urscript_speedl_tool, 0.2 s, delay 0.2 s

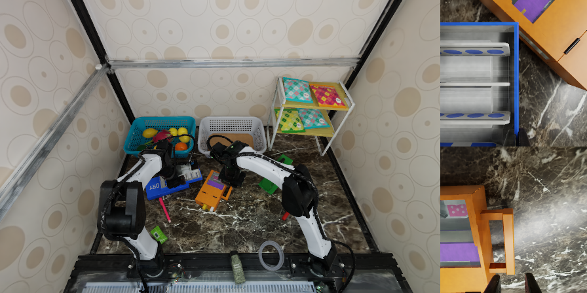R 53 786 423, 1 100 0, 91 0 -41, 22. L -165 786 439, 36 93 11, 32 -1 -95, 3. Camera 875, 0 77 64, 100 0 0

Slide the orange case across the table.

speedl(in_tool([0.000, 0.000, 0.013, -0.02, 0.00, 0.00]), a=5) # right
rq_move(197) # right
speedl(in_tool([0.000, 0.000, 0.000, 0.00, 0.00, 0.00]), a=5) # left
rq_move(255) # left
